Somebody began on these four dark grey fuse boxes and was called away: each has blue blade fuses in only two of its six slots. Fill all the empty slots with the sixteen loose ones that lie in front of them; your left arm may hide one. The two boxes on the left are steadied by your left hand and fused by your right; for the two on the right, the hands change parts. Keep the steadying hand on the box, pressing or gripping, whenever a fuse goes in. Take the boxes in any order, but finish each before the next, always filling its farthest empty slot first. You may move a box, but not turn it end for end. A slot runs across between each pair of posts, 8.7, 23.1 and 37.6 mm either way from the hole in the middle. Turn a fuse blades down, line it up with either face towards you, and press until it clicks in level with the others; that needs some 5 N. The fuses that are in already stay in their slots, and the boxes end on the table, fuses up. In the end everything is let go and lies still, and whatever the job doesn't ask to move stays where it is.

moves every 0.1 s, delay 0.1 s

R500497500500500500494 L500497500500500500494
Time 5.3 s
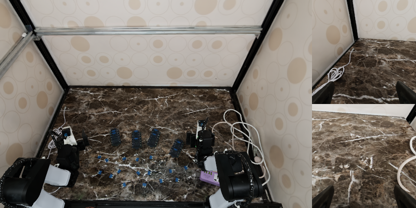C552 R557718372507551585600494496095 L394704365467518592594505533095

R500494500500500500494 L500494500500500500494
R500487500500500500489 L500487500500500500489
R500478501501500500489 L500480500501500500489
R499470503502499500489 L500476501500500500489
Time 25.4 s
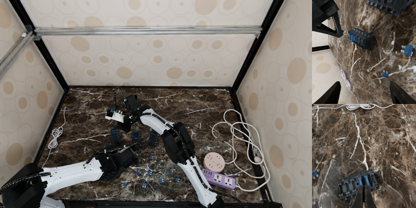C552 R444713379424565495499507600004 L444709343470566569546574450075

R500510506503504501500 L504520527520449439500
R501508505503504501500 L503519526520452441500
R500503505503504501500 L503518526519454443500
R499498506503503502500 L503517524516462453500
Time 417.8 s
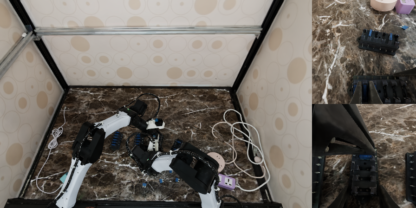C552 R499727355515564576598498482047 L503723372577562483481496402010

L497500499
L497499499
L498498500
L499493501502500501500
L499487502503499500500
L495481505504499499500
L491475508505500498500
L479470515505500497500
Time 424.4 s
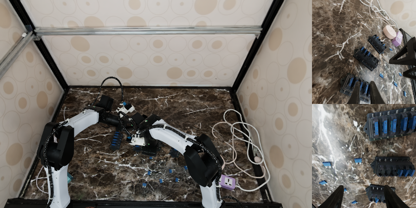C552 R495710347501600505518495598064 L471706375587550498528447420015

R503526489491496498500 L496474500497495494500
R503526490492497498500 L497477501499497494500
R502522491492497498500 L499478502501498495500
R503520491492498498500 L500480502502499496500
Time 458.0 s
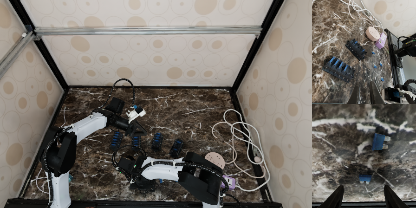C552 R485728306495600498599505489064 L486699362588545485516442420015

R499497501 L499504500
R498497501 L499504500
R498497500 L500504501
R498497500 L500503501
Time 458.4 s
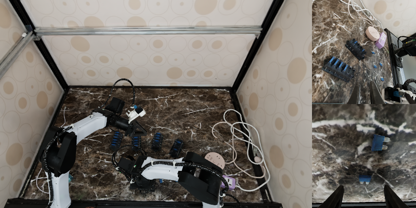C552 R485727307495600499599505489064 L486699362588545485516442420015

R498497500 L500503501
R498497500 L500503501
R498499502500500500494 L500503501
R498501503499500498494 L500503501
R500504502499500497489 L500503501
R504509500498501495489 L500503501
R510515497497501493489 L500503501
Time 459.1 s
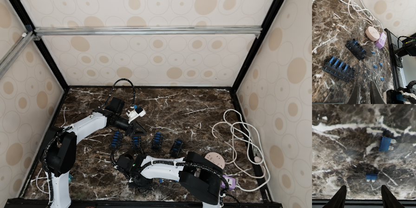C552 R483725308492600500599508489053 L486699362588545485516442420015

R512517496497500492489 L500502500
R512517496497500493489
R511516496497500493491
R511515496497500493500
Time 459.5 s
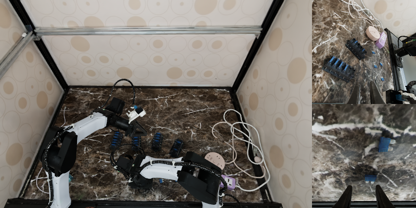C552 R483726308494600499599506489037 L486699362588545484516441421015

R511515496497501493500
R511514497497501494500
R510513497497500494500
R510513497498500494500
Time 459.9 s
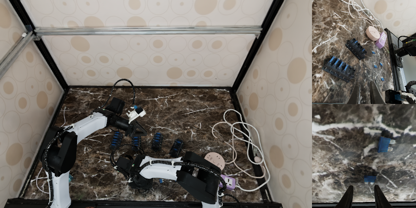C552 R483727308495600499599505489034 L486699362588545484516441421015

R509511497498500495500
R507507497499500497500
R506503498
R505503498
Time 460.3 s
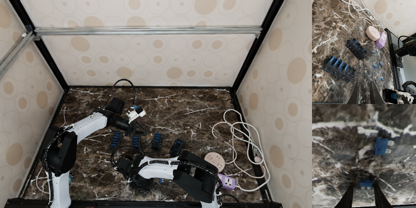C552 R485730307498600497599501489034 L486699362588545484516441421015

R503501499
R503501499
R503501499
R503501499
R503501499
R503501499
R503501499
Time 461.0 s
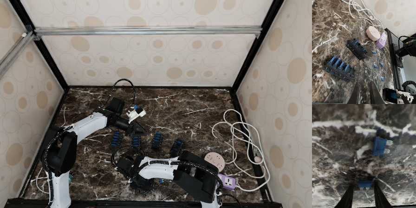C552 R485730307498600498599501489034 L486699362588546485516442421015

R502501499
R502501499
R503501499
R502501499499500498494
R502501499499500498494
R502501499499500498489
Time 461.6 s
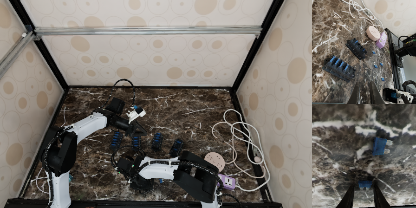C552 R485730307498600498599502489030 L486700362588546485517441421015

R502501499499500499489
R501501499499500499489
R501501499499500499489
R501501500499500499491
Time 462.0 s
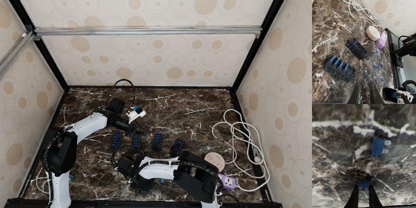C552 R486730307499600498599501489016 L486700362588546485517441421015

R501501500499500499493
R500501499499500499495
R501501499499500499495
R501499500499500500504
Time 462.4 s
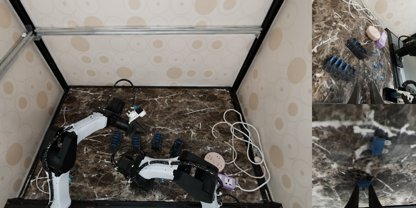C552 R486730307499600497599501489016 L486700362588546485517441421015

R501497500
R500493499
R501489499
R501484501501500500500
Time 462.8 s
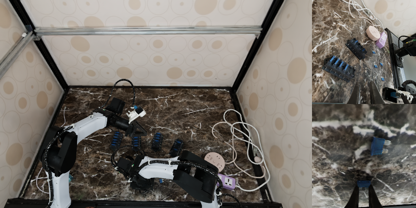C552 R486730307500600496599500488016 L486700362588546485517441421015

R497479504502499502500
R491473518509495508500
R487467532516491513500
R487459552526484516500
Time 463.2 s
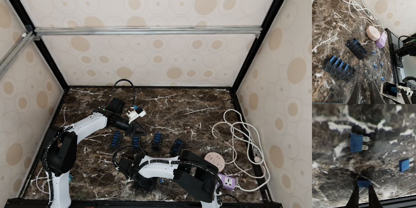C552 R491728307507600495599492489016 L486700362588546485517441421015

R489454567535479518500
R490453578542477516500
R489451584547476513500
R486448588549478508500
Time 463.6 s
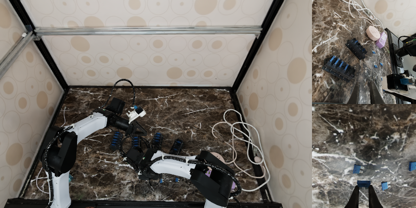C552 R495721322499598519600500505016 L486700362588546485517441421015

R485444590551481505500
R484443584548486503500
R485442576545490502500
R483445558537493504500
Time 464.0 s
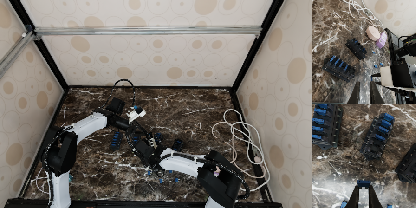C552 R498717342497586550597491523016 L486700362588546485517441421015

R482451544529496506500
R482458530522498508500
R483463522517499510500
R484466518514500511500
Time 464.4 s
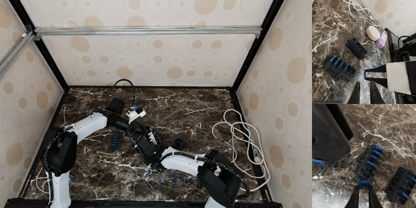C552 R497712351497577564595482526016 L486700362588546485517441421015

R484468516513500511500
R484469516512500512500
R484469515512501512500
R485471514511501512500
